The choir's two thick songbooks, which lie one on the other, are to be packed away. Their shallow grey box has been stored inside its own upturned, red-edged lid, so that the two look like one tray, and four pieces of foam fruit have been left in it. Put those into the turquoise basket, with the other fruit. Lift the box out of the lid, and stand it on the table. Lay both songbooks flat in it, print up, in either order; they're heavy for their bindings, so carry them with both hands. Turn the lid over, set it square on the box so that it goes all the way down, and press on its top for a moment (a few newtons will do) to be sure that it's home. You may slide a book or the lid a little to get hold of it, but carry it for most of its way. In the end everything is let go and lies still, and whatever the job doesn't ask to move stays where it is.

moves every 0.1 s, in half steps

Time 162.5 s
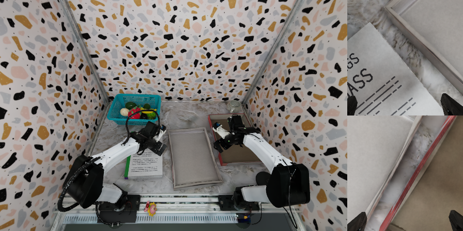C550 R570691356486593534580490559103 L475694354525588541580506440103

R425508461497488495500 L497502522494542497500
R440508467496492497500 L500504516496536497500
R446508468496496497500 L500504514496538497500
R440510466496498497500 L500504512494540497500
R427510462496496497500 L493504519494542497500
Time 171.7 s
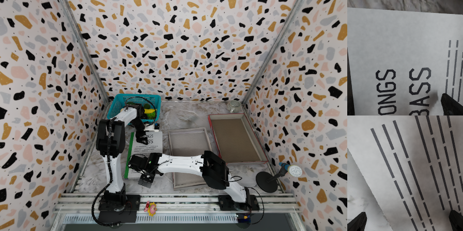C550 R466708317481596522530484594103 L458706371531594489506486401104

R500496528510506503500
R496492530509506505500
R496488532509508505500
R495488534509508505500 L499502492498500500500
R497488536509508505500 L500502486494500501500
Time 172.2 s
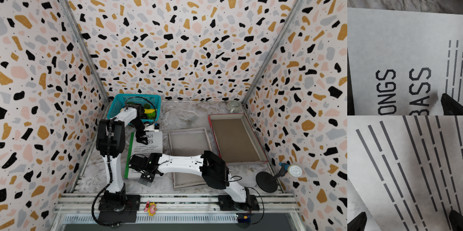C550 R466708319481595527531480593103 L458706371531594489506486401104

R495486536509508505500 L501502480492500501500
R495486536509508505500 L500502474490500501500
R495486536509508507500 L500504468488500500500
R494486531507508507500 L501504466488500500500
R492486527505506507500 L501504466488500500500
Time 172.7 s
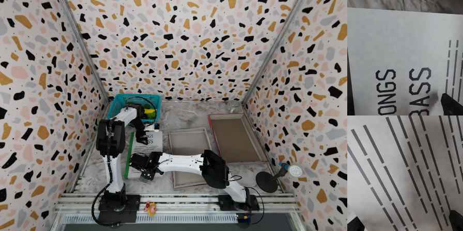C550 R467707322482594530533477592103 L458706371531594489506486401104

R492488527505506507500 L501504466488500500500
R492488525505506507500 L501502466488500500500
R492488525505506507500 L501502466488500500500
R492488525505506507500 L501500466488500500500
R492488525505506507500 L500500468488500500500
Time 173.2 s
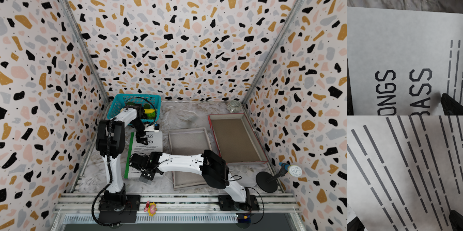C550 R467707322482594530533477592103 L458707371531594490506487401104

R492488525505506507500 L500498468486500500500
R493488523505506507500 L500498468486500500500
R493488523507506505500 L500498470486500500500
R493488523507504505500 L500498470486500500500
R493488521507504505500 L500498470486500500500
R493488521507504505500 L500498470486500500500
R493488521507504505500 L500498470486500500500
R493488521507504505500 L500498470486500500500
R493488521507504505500 L500498470486500500500
R493488519507504505500 L500498470486500500500
R493488521507504505500 L500498470486500500500
R493488521507504505500 L500498470486500500500
R493488521507504505500 L500498470486500500500
R498486526508506503500 L505498466486502498500
R506486531510508501500 L511498463484502496500
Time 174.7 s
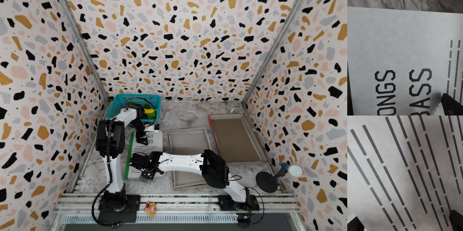C550 R467707322482594529533478592103 L458707371531594490506488401105

R505462537512508504500 L514478459482502496500
R506440543515510506500 L518458456480502495500
R523414541513508506500 L536426457481502493500
R539386540513506508500 L552394459479502493500
R559382540513506510500 L572396461481500491500
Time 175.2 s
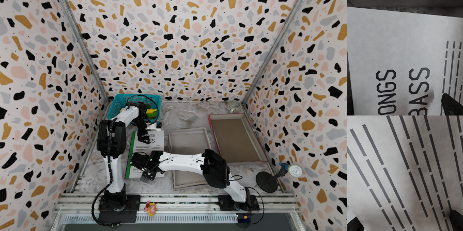C550 R470706322484595527532479592104 L462700371531594488505486401105

R575380539514504512500 L584410461481498489500
R580394533512502514500 L589432458479498489500
R580414531513500512500 L591444456477496489500
R576428535514500514500 L594454460477496489500
R574436534514500514500 L598464461476496487500
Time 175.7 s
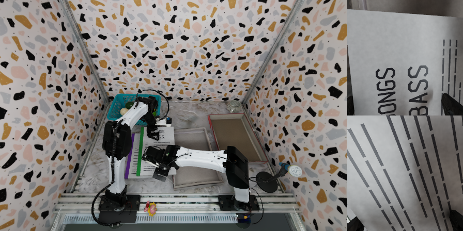C550 R487697322485596525530481593104 L478690371532594489504486401105

R568442534514502514500 L604474464476498485500
R562442533514502514500 L608474464478498481500
R558444532516502514500 L610474463481498477500
R560448533516502514500 L616472464483498475500
R562450535516502512500 L624470467486500472500
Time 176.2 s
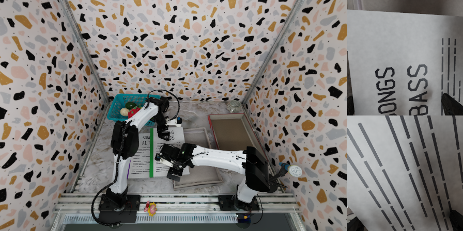C550 R504695321487597521528483595104 L493690370534593487506484401105

R564452537517504510500 L634468468488500470500
R564456537519504509500 L638466467486502468500
R564458535519502509500 L640464465487504466500
R564460535519502509500 L645462461487506464500
R562462535519500509500 L647460460487506462500
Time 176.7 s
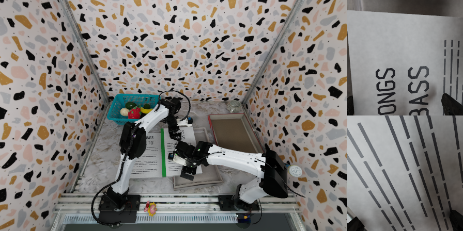C550 R521694321490598519527485595104 L510691370538592490508486401105

R560464534519500509500 L649456458487508462500
R560466536521500509500 L654454455487510460500
R558466536521500507500 L656450451488512458500
R530468534521498509500 L628450449487512462500
R525468536523498511500 L630446447485514460500
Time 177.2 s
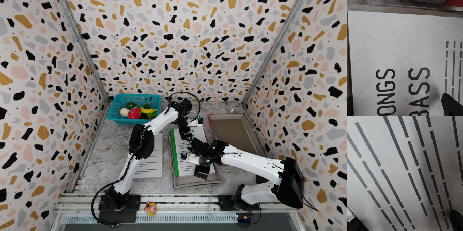C550 R537693322495598517527485595104 L525691370543590493510487401105

R529470538523496511500 L639444446488516458500
R515472538522498513500 L627442445487516460500
R498484532522498501500 L607456442490520454500
R476498529519498491500 L587464443491520448500
R467518532521498483500 L574482448493522449500
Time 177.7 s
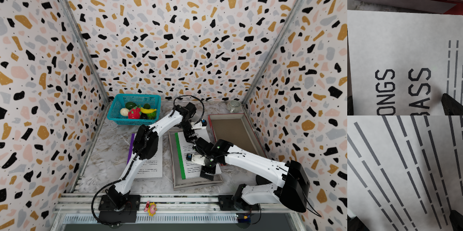C550 R544695320503599512524487596104 L531700368544589490512483402105

R462528539525502481500 L574466458499522445500
R447514547531504492500 L566430473506520444500
R433500549534504503500 L556410477509520447500
R424490550535502511500 L547406478507520450500
R420486550534502517500 L545414480507522452500
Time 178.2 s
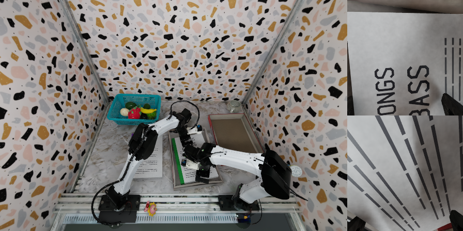C550 R542703318517598510522486597104 L526707366546588489513480403105

R430500551533502527500 L560436478505522462500
R440514552531502537500 L572456476504522470500
R454534540525500540500 L575480482502520482500
R461544531516498543500 L571506486503516494500
R466524510508494533500 L565502511511514493500
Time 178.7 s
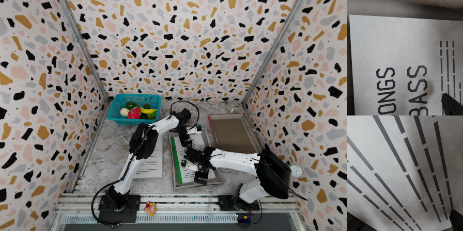C550 R541711319509599512526486596104 L526709368544589490513482402105

R472510486499490524500 L554490534520508489500
R483510465490488511500 L548484559527506483500
R495516445481488505500 L545480583535502483500
R495512451485490504500 L540482578532502484500
R494510457489492505500 L535486569530502486500
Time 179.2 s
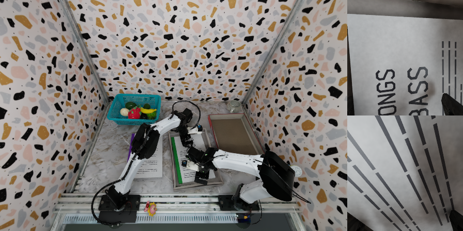C550 R541712320505599512526487596104 L526709368541591489513482403105

R493502461489492505500 L531478567528502486500
R495494463489494505500 L529472565526502485500
R494468467491494505500 L528450562526502487500
R492444469495494505500 L526430558524502487500
R490400483501496506500 L518400545519502480500
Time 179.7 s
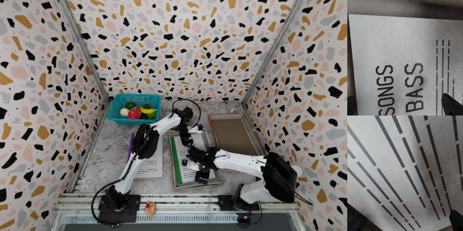C550 R540708321503599515528485595104 L525705367538591487514480403105

R488368496505498505500 L510382530513500476500
R500402484 L513402536518500474500
R522458457485492490500 L523410552528500472500
R537506436476490483500 L533420571534500470500
R531516434474488484500 L534434577536498471500
